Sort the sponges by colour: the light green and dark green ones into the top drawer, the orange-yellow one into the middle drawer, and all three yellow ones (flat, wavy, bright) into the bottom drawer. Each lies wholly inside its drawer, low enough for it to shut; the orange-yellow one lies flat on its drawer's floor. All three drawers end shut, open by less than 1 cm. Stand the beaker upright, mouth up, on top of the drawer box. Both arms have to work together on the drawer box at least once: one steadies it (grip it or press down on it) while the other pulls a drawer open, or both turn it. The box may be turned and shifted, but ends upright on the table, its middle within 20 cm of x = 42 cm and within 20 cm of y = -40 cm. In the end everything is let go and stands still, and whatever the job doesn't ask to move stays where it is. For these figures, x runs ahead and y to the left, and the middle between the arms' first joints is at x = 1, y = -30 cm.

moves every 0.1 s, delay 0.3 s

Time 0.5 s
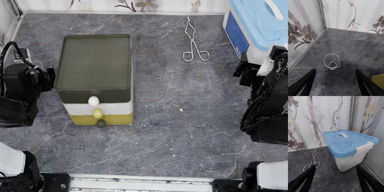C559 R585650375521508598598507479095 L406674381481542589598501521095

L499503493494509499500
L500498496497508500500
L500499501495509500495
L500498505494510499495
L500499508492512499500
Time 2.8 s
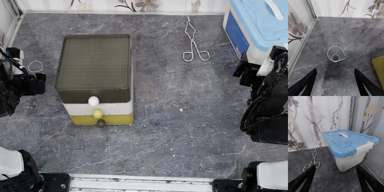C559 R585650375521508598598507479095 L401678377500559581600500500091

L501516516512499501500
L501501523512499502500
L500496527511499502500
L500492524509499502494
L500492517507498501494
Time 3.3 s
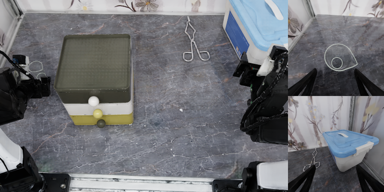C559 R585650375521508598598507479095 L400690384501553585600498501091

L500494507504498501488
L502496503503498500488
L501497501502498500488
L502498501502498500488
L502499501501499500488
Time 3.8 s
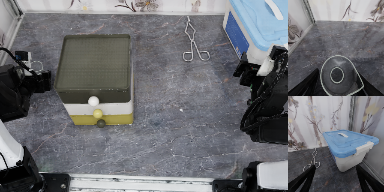C559 R585650375521508598598507479095 L400690391500547588600499500078

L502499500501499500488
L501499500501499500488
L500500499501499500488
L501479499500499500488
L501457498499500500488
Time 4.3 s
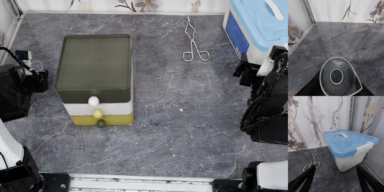C559 R585650375521508598598507479095 L401689391500546589600499500056

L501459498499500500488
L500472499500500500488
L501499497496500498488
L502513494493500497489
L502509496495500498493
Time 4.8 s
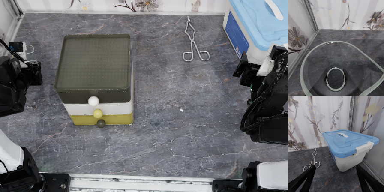C559 R585650375521508598598507479095 L400676392498541591600501501034

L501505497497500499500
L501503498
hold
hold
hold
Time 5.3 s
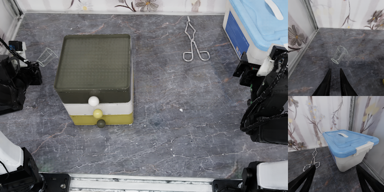C559 R585650375521508598598507479095 L401678391499545589600499502021

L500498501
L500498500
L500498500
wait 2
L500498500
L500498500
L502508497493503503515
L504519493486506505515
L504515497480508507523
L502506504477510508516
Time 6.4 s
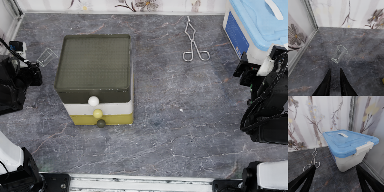C559 R585650375520508598598507479095 L401679391499546589600499502025

L501498507475511509524
L501499504473511509516
L503508497470510508524
L503514492467510508516
L503518491466510508516
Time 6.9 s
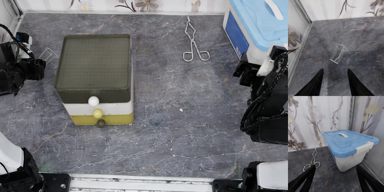C559 R585650375520508598598507479095 L401679395502563578599507492062

L502522490465510507508
L502523488465510507500
L501520487465510507500
L501518487466510508500
L501516486466510508500
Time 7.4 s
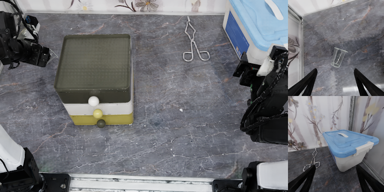C559 R585650375520508598598507479095 L402676400501580560597514479089

L501515484465510508500
L501514482465510508500
L501514484469508506500
L500514485473506504500
L500513486478504503500
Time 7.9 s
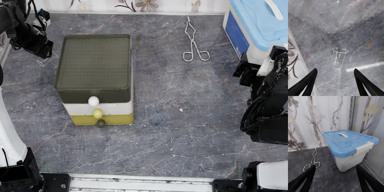C559 R585650375520508598598507479095 L402677405496595530591516461089

L499512487481503502500
L500511487483503502500
L501510489485503501500
L501511490486503501500
L501511491486503501500
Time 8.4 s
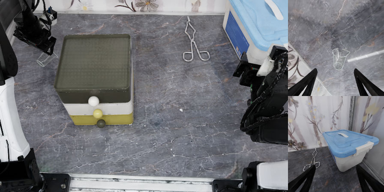C559 R585650375520508598598507479095 L403678408491599513588514454089

L501511490487503501500
L501511488488502500500
L501511484489502500500
L500511485490501499500
L500511486491501499500
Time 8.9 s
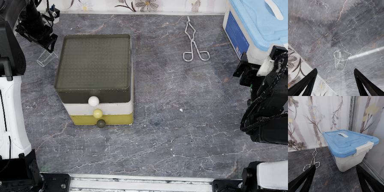C559 R585650375520508598598507479095 L403678411489599506586513451089

L500511488492501499500
L500510489493501500500
L500506492496500500500
L499502496
hold
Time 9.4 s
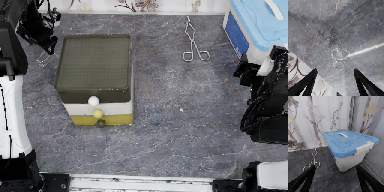C559 R585650375520508598598507479095 L403680409489599500585510449089

hold
L501508499497501502495
L503517500494501503495
L504523503494501503494
L504526507495501502494
L502522503497501502494
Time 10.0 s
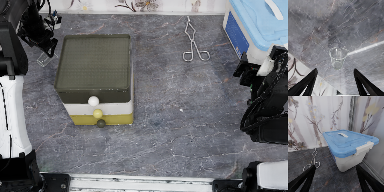C559 R585650375520508598598507479095 L403681407488599497585509448086

L499516502500500501495
L499510500501499501494
L499506500502499501494
L499498504504499501494
L499494505505499501494
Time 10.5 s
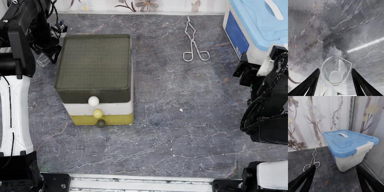C559 R585650375520508598598507479095 L404692407486598489584506446076

L499494506504499501494
L498494506504499501494
L498493507504499501494
L497493506504499501494
L498494506504499501494
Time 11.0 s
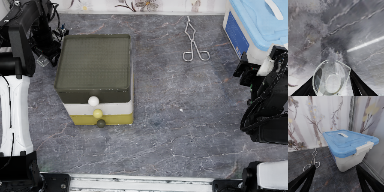C559 R585650375520508598598507479095 L404694406486598488584506445065

L499494505504499501494
L499494504503499500494
L499494503502499500494
L500494501501500500494
L501495501501500500494
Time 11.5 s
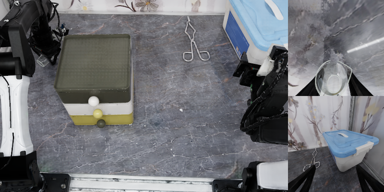C559 R585650375520508598598507479095 L404694407485598490584507446054

L501495501501500500494
L500495500501500500494
L500496500500500500494
L500498499500500500495
L500500499499500500495
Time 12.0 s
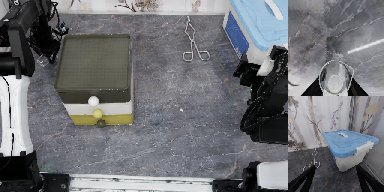C559 R585650375520508598598507479095 L404693407485598491584508446045

L501493500501500499507
L501485501502500498500
L501476502506501495500
L501469502509502493500
L498466495512502490500
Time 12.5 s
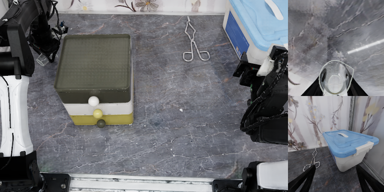C559 R585650375520508598598507479095 L404692408485599492584509446044

L495468489514502488500
L496483493510502490500
L499495502508503493500
L504506509504504496500
L506513505501504496500
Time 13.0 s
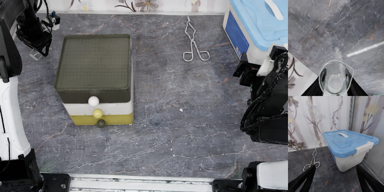C559 R585650375520508598598507479095 L403680405491600502585508448044

L506511503500503497500
L506512502499503497500
L504510501499502498500
L503509500
L502509500
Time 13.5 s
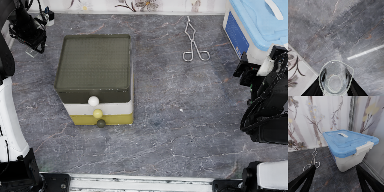C559 R585650375520508598598507479095 L401676405495599509585509448044

L502508499
L501506500
L501506499
L500505499
L500502499
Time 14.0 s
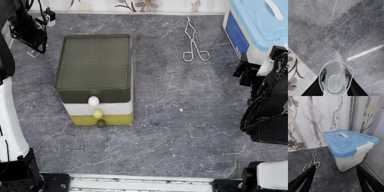C559 R585650375520508598598507479095 L402677406497599510584508447044

hold
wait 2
L513479496507499496500
L526459493515498492500
L536438484522497489500
L527433496523497492500
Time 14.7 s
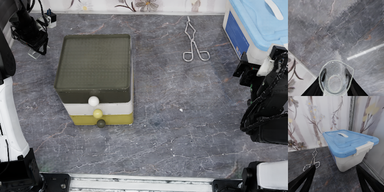C559 R585650375520508598598507479095 L402679405497600508584507447044

L526426496528496491500
L527432492528495490500
L532435479527494487500
L536426479529495486500
L536419485532495486500
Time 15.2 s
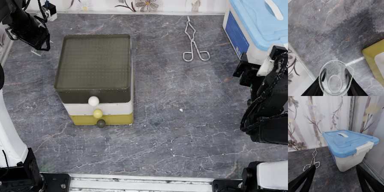C559 R585650375520508598598507479095 L412664397507597525586507449044

L535419485532495486500
L534421484531495485500
L535427484530494485500
L535430484530494484500
L536442485529494485500
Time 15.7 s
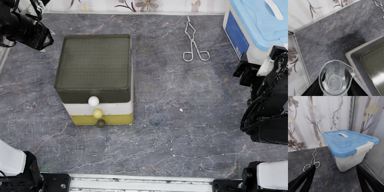C559 R585650375520508598598507479095 L426640385520583552589507455044

L534451487529494485500
L523462494524493488500
L523466499525492488500
L526467502528491487500
L520470502524492489500
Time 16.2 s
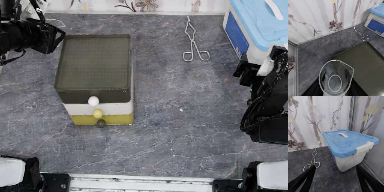C559 R585650375520508598598507479095 L442624375532561573590504458044

L519473506525491488500
L519475512527489487500
L518480510525490488500
L512485511521492490500
L502481516519491490500
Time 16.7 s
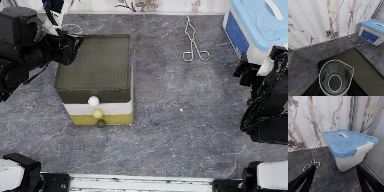C559 R585650375520508598598507479095 L454626372535545582592502460044

L498484517515492492500
L498489514512493493500
L498488511511495494500
L498486509511496494500
L497487507510496494500
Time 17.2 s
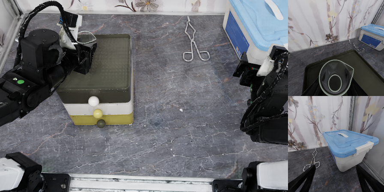C559 R585650375520508598598507479095 L460633374534534588593502464044

L496489505508497495500
L496492504507497496500
L495494503505497497500
L495497502505497497500
L495500502504497498500
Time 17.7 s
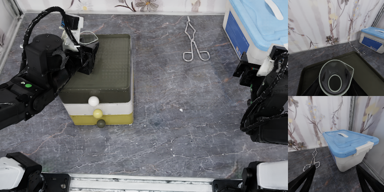C559 R585650375520508598598507479095 L461634376534529590594501465044

L494500501503497498500
L494500501502497499500
L494500501501497499500
L494500501501497499540
L494500501501497499540
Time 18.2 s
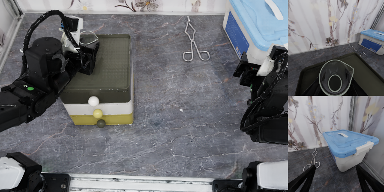C559 R585650375520508598598507479095 L461634376534525591594500465044

L494497501501497499524
L495491502503497498500
L497491501503498498500
L498491501503498498500
L499491500503499498500
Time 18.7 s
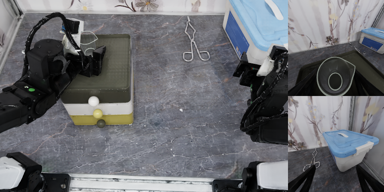C559 R585650375520508598598507479095 L461637376533527590594501465085

L499492500503499498500
L500492500
L500495500
L500497500
hold
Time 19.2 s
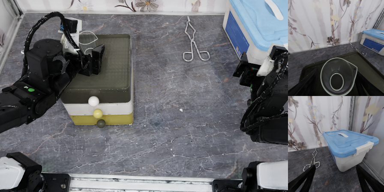C559 R585650375520508598598507479095 L460636376532525591595500467085

hold
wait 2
R488505497497495498500 L493502487
R477510494495489496500 L486503474
R472513492493487495500 L483504468
R469506491491483494495 L485500465497500502500
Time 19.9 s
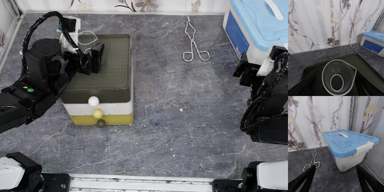C559 R585650375520508598598507479095 L460634376532523592595500468085

R469498492490481493495 L489501464495499503500
R473494493491483493500 L491505468493498503500
R472493496490482493500 L499507466491495504495
R471498496487482493500 L504510465490492505495
R471497495487482493500 L506505465491491505500
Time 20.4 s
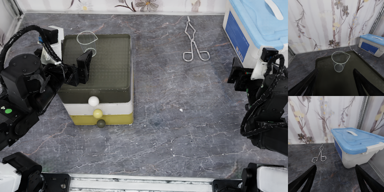C559 R576649372506513599600501494091 L454628363532517593595498468085

R471495493488482493495 L503498467493487504495
R471496493487481493495 L500493469495483503495
R472496492487481493500 L501493469496482503500
R468492491487479492500 L501497470497480504500
R465489488487477491500 L500502471498478505500
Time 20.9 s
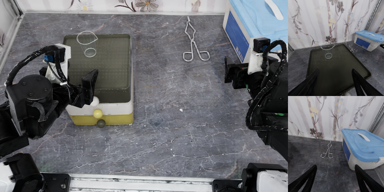C559 R568644371488523597599495513088 L461628347533524591594498467077

R471493489490481493500 L493502482500481505500
R471493488489480493495 L489504485502482504493
R469495486487479492495 L486506486502483503493
R464488486486475491495 L496508481502486502493
R462485485486474491500 L500514480502488503500
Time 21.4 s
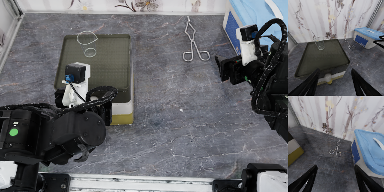C559 R559638370471535589593490534086 L471627333524531592597499475076

R466491484486476492500 L493526487503489504493
R470497482486478493500 L488528493504491502494
R474500482487480493500 L489532496504493502500
R481501485490485495500 L490523498504496504500
R481497486491485495495 L489526501503498506500
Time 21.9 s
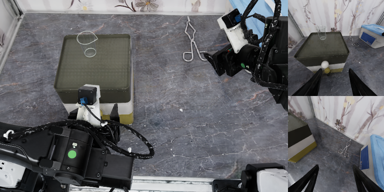C559 R546631368453551572579488560080 L474637325509533594600498491063

R479494486491484495495 L488529503503498505500
R476490486490482495500 L486537504503499506500
R473489485490480495500 L487537505503499506493
R474491483489480495500 L488532505502499506493
R476493482488481495500 L489526505502499505500
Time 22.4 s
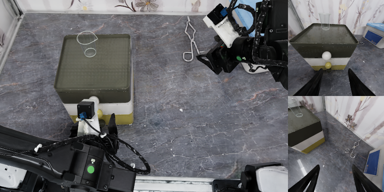C559 R539629366446561557566490574076 L471650325505533594600495496061

R479494485489484495495 L490517505502499506500
R483494488490486496495 L490511504503500507500
R485495490491488497500 L490506504503500508500
R488497491492490498500 L490504503503500510500
R489497491493491499500 L489502504503500510500
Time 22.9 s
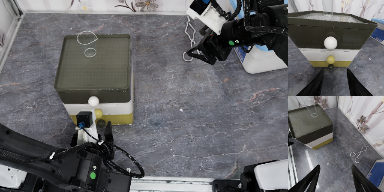C559 R530624365440570540550493586072 L468662326505533594600493498055

R489497491493492499500 L489501504503500511500
R489495492494492500500 L488501504503500511500
R488495493494492500500 L488501504503500511500
R490497492494493500500 L488500504503500511500
R492499492495494500500 L489499503503500512500
